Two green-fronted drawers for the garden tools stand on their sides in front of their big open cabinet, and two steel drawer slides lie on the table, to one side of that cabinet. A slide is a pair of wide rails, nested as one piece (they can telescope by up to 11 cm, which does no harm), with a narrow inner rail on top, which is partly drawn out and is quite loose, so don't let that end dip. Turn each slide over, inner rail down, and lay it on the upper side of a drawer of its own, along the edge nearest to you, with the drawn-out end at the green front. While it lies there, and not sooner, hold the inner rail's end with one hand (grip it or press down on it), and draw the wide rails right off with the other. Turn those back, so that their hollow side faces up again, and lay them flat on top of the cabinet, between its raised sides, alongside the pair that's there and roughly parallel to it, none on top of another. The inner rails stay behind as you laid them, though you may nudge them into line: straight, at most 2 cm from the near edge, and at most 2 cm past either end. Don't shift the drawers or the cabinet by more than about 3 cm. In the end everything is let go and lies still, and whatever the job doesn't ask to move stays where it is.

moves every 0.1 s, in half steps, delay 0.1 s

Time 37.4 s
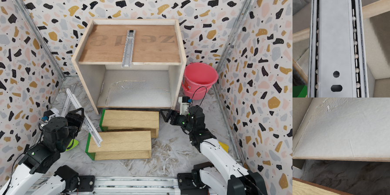C551 R522673366435532569566569530081 L427652350510531595541412524040

R397414455473442561500 L584488477527502446490
R403414451471440556500 L589480492527504444490
R410416447468438551500 L594476515522502446490
R416420442466436544500 L602476530520504452490
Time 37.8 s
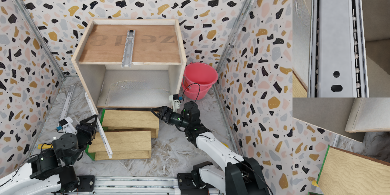C551 R507667361413521544536589528081 L445652344529516594522403509040

R427426442464434539500 L606482537516506457490
R436432440461434533500 L606482536515508461490
R446440440463434528500 L592484529512510464490
R453444440465436524500 L577488522510510470490
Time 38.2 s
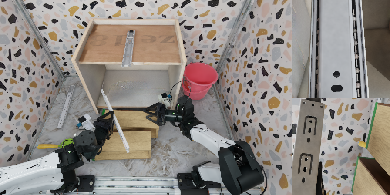C551 R496661354401511513513598513081 L463654350534508594510401505040

R466448451475448519500 L551486513508506477490
R477454461485460514500 L532486506506502483490
R475458468496476511500 L516486501504502487490
R465464472504484508500 L509484499504500489490
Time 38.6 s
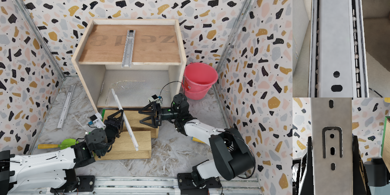C551 R490658348401503490503600497081 L471656353538506592506400504040

R452472473506492506500 L503484499503500491490
R444476479507496504500 L503488499503500492490
R443480487507502504500 L503490499502500494490
R442482496505506504500 L503490499502498494490
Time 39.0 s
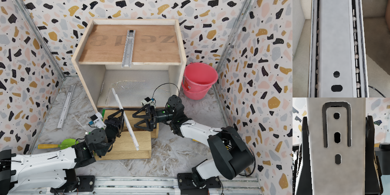C551 R483656341402502481502600497081 L472655353538504592504400503040

R457484502505508504500 L501494498
R468484508505508504500 L501498498500500500490
R481482513505508504500
R487482513507506504500
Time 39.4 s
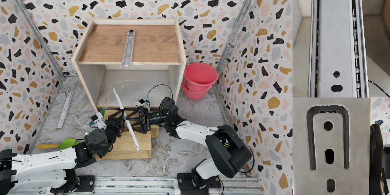C551 R477656339402502481503600496081 L473655352539503592502400502040

R492482512507506504500
R492482510505504504500
R493484508505504504500
R493484508505502504500
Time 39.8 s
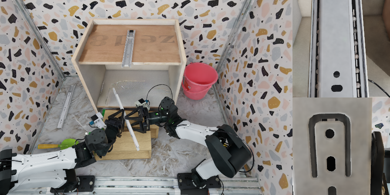C551 R477656340402502483502600497081 L473654352539503592502400502040

R496486507505502504500
R496490505
R499494502
hold
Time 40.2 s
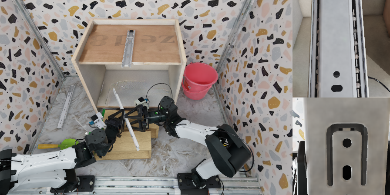C551 R476654340401501484501600498081 L473655352539503592503400502040

hold
hold
hold
hold
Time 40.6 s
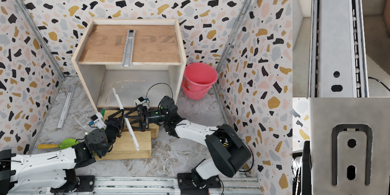C551 R476654341401500484501600499081 L472655352539503592503400502040

hold
R500504500500498500460
R500506500500496500460
R501506498500496500460
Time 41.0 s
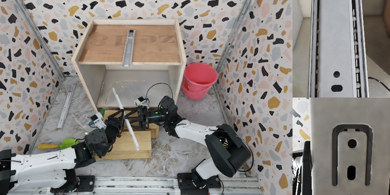C551 R476654341401500484501600499052 L472654352539503592503400502040

R501502496500496500460
R503484497507496504462 L500522500496500507527
R503466497516498510462 L500544500492500516527
R503468497516498510462 L477558494489504521525
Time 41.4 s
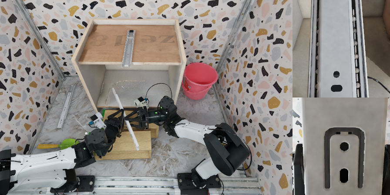C551 R476655341401500483501600499040 L472654352538503592502400502052

R503466497516498510490 L451576488482506528500
R503466497516498510490 L425590483473508535475
R503466497516498510490 L413614483462508544475
R502482501516502501490 L428630489446510554486
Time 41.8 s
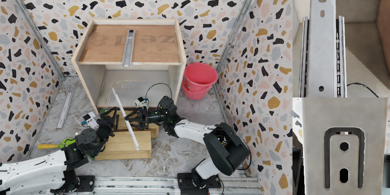C551 R476655341401500483501600499040 L463651352538503593501400502048

R500496506517508493490 L442644491431510561500
R497516508518518477490 L457636490421512560500
R497530508522524465490 L460626487414510556500
R499534504526526454490 L458622482412508549500
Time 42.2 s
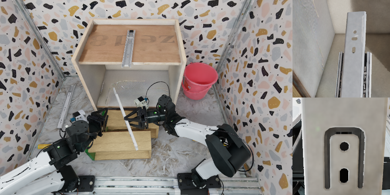C551 R475657342401507488507600502040 L452655354535527590517404522042

R501540504528526448490 L454620478408506543500
R508542503525516443490 L449616470407504532500
R513544498523506442490 L446606465408502524500
R520538496523490444490 L447598457406500517500
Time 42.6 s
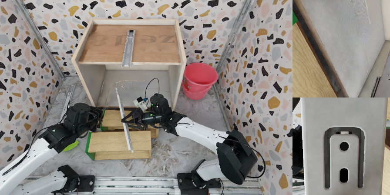C551 R473661343404528499528595510040 L447660357529555578528417548042

R524538491520478446490 L449590451405498513500
R529540489518464445490 L454580449408496505500
R535540482516454446490 L458576444407494501500
R544534483517444449490 L461570441407492494500
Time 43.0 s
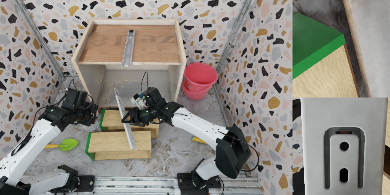C551 R474664345416555497553581524040 L438665360523581554524442578042

R549526480518438453490 L465560440408490492500
R553522486520436454490 L472552440410488487500
R557520487522436454490 L476546439412486485500
R555520487523434457490 L482542441420486486500
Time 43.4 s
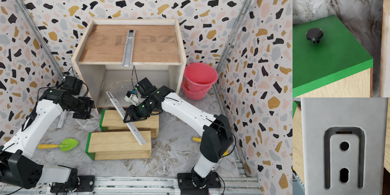C551 R477666348434573486560563549040 L432668362524592529513467593042

R558518486525436458490 L485538444427488486500
R557518487526436460490 L491534446441492489500
R554516489527436463490 L494530449450494492500
R549514491530436466490 L499530447458498494500
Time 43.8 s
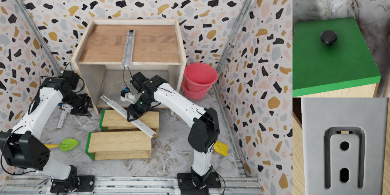C551 R481668352451586485554544572040 L429669363529595515505483598042

R545512492532434467490 L501528448463500496500
R544510496535436472490 L501530448465500497500
R540508501538436475490 L500530449466500499500
R538514500535444478490 L500530449466500499500
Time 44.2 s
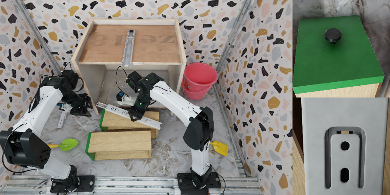C551 R485669355468595493531517594040 L429669363530595512504486599042

R534518499532448481490 L500530449466500499500
R530532491522462486490 L499526453468500500500
R528536484511474491490 L499522460475500500500
R527532477502486494490 L499514466481500500500
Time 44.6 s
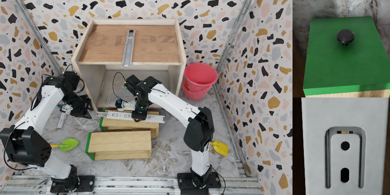C551 R488675357478598501509501600040 L429671360531595504504494600042

R523524474497492495490 L499508477487500500500
R519510475497496497490 L500504487494500500500
R516496476 L499502496
R516488476
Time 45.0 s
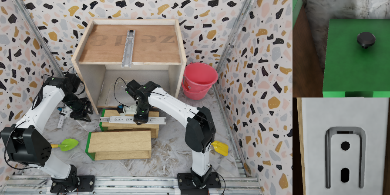C551 R489680357481598502505499600040 L429672357531595498504501600042

R516486476
R517488474
R518488472494498500490
R515490475494498500490
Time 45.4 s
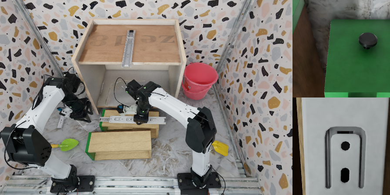C551 R490680357480598503505498600040 L429672357531595498504501600041

R511496479492498497490
R508502484492500497490
R504506487492500497490
R501506492
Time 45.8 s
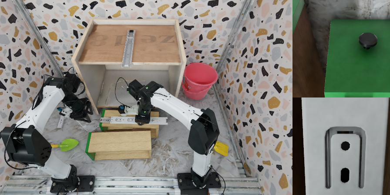C551 R491678355481598502504498600040 L429672357531595498504501600041

R497504495
R496504499
R498504499
R497504501
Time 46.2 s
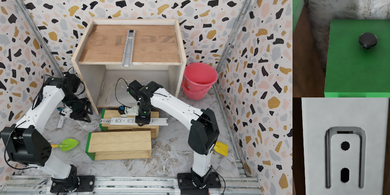C551 R492678354481598500504501600040 L429672357531595498504501600041

R499504502
R499504502
R499504502
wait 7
R499508504
R496514505502502501490
R496512505
R496514505
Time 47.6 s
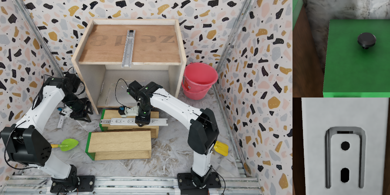C551 R492679354481598500504501600040 L429672357531595498504501600041

R496510507
R494510506
R496510507
R498512506
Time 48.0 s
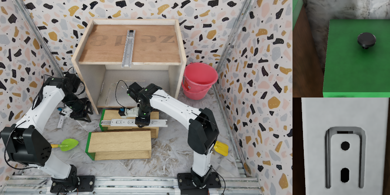C551 R491682354481598500504501600040 L429672357531595498504501600041

R501512504
R503514503
R506516502
R510514501
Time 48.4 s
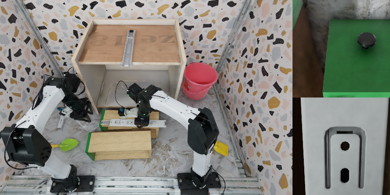C551 R490684354478598500504501600040 L429672357531595498504501600041

R500500500500500500490
hold
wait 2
R500500500500500500514 L516506497
R500500500500500500510 L533510496
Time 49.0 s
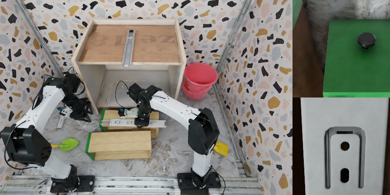C551 R490684354478598500504501600040 L429672357531595498504501600041

R500500500500500500509 L561522495
L584526494
R502502501501500496500 L577530498
R502506501501500492500 L560530503504494499500
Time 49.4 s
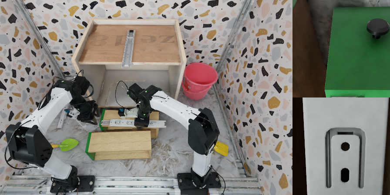C551 R490684354478597500504501600050 L438677355531595495507503600041

R502506501500500494500 L533528509504492499500
R503506503500500494500 L518526510504492499500
R508506503500502494500 L509520509504494499500
R508506503500502494500 L508514507
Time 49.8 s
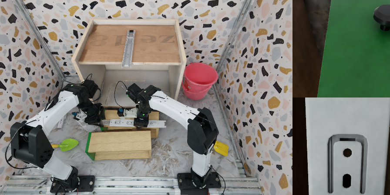C551 R489684354478598500503501600050 L443682355531595496505503600041

R508506503500502494500 L506506506
R509506505500502494500 L507502504
R509506505500502494460 L505500504504500501460
R507506504502500494460 L504500501502500501460
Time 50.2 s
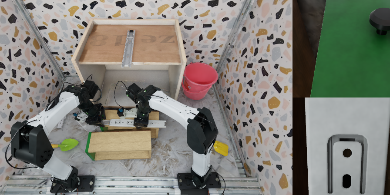C551 R489684354478598500503501600045 L444683356531595497504501600032

R508506501499500496462 L504500499501500503479
R508504501499500496462 L504500499501500503479
R506504500499500497462 L504500499501500503479
R506496500502498501490 L504500499
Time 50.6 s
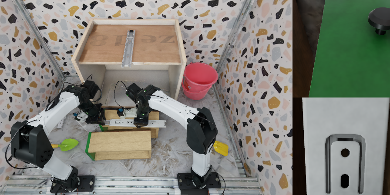C551 R489684354479598500503501600040 L444683356531595498504501600023

R508488503503498503490 L504498499
R529488501 L504498499
R551490498503496503490
R577490496504496501490
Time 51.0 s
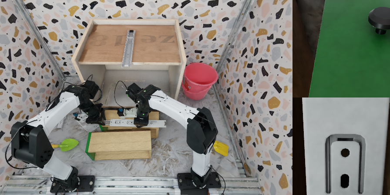C551 R490684354479598500503501600040 L444683356531595498504501600023

R590490494504496501490
R591490493504494501490
R591490493503494503490
R590492490503494503490
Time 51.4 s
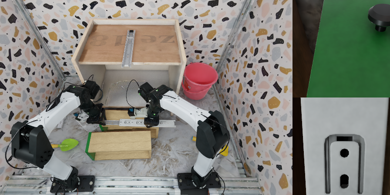C551 R501684354479598500503501600040 L445683356531595498504501600023

R588492489503494503490
R586492489504492501490
R586492489503492503490 L497500497
R587492487503492503490 L497500497
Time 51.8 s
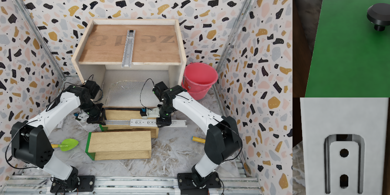C551 R516684354480598500504501600040 L445683356531595499503501600023

R587492487503492503490 L497500497
R585492486504492501490 L497500497
R583490486504490501490 L497500497
R583490486506490502490 L497500497
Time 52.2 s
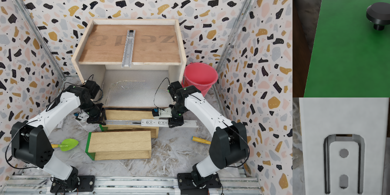C551 R532684354480598499503502600040 L445683356531595499503500600023

R583490486505492504490 L497500497
R580490487508490503490 L497500497
R578488488508490503490
R575488489509490503490
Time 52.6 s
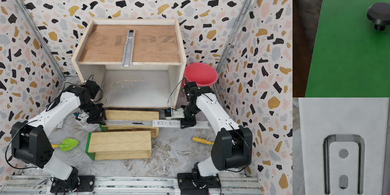C551 R546684353480598498504503600040 L445683356531595498504501600023

R577488490509490503490
R575488485507488504490
R571488482507486504490
R569488483505486504490
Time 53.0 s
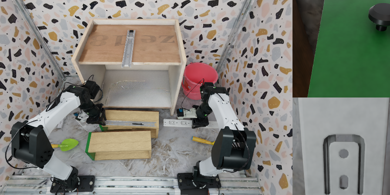C551 R561684353481598499506502600040 L445683356531595498505501600023

R570488486505488504490
R565488490505490504490
R559486494506492502490
R539486496506492502490
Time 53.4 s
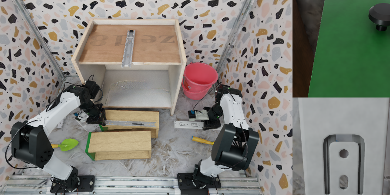C551 R574685351481598498506503600040 L445683356531595498505501600023

R524488497503494503490
R508486496503494503490
R499484497505496504490
R494482498506496502490
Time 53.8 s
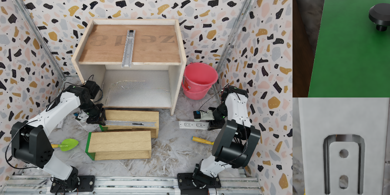C551 R579686351481598498505503600040 L445683356531595498505501600023

R494482498506496502490
R494482498506496502490
R494482498507498504490
R494484498507498504490
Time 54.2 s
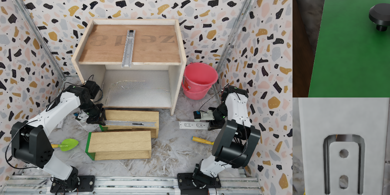C551 R579685351481598497504504600040 L445683356531595498505501600023

R494486500505500504490
R491488501505500504490
R493492502
R493496502
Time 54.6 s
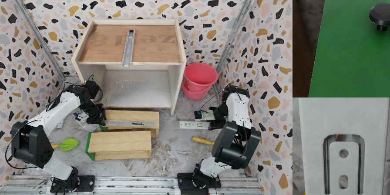C551 R579684350480598499503502600040 L445683356531595498505501600023

R496500501
hold
hold
hold
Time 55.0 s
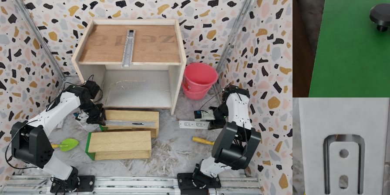C551 R578683350479598500503501600040 L445683356531595498504501600023

hold
L500500500501500498520
L500500500501500498520
L500500500501500498518
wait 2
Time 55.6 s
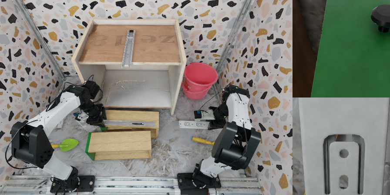C551 R578683350479598500503501600040 L445683355530595497504501600041

hold
R493472496502498501490 L501494503
R485442493503498503490 L501486503
R464394501526490504490 L499468502
R442360508549482504490 L499450504
R420340507563476506490 L503426505511504497500
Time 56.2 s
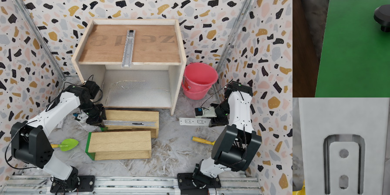C551 R577674351480598507502493600040 L444682355530595497504502600041

R411334506569472508490 L504416501518506497500
R413336513570472511490 L511406493531512496540
R415340520571472513490 L516394491542516495540
R418336525573472516490 L528386492553522492525
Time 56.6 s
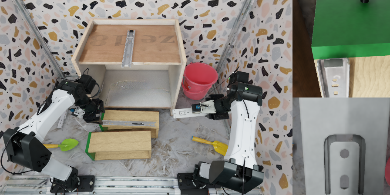C551 R565650351477590536491461592040 L444671356532595504504494600059

R417328527577472517490 L533380496558524490500
R418318530580474520490 L535380503562522491500
R420308532583476522490 L537380508565522490500
R421302535585476524490 L541376516567520489500
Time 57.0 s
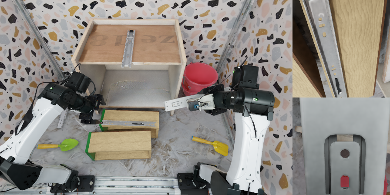C551 R551623351463569562481428567040 L449652351539588527515466593084

R420294537588474527490 L542372520568518487500
R415304539583470528490 L542366520568518485500
R408310543583466530490 L542360520569516483500
R396330545576460532490 L542356520570516481500
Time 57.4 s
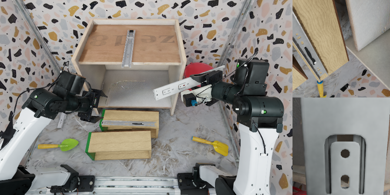C551 R537599352445540573482409536040 L455636349547576546521440578084

R391342548571454532490 L542352518572514480500
R380374561559448530490 L539348517573512478500
R373404576550442527490 L537342515574512474500
R367440588539438523490 L532334513577510471500
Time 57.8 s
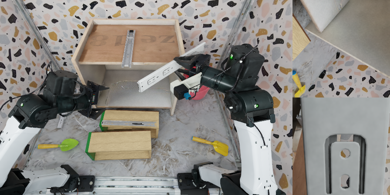C551 R520583355423514562489401509040 L460621349557557560521420557084

R366462590533436522490 L529328508578510469500
R382472581527444520490 L527328503578510467500
R402466560527452520490 L523330499577510465500
R434446533530466518490 L520356503565508469500
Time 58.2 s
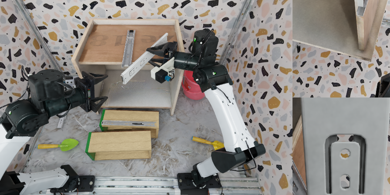C551 R498589374407510535493401509040 L463602348566530569512405529084

R459436516530478516490 L516382503554506476500
R478442501525488513490 L534416499539504484500
R488456498520494511490 L552438490529502489500
R493466502516498510490 L570454486522502492500
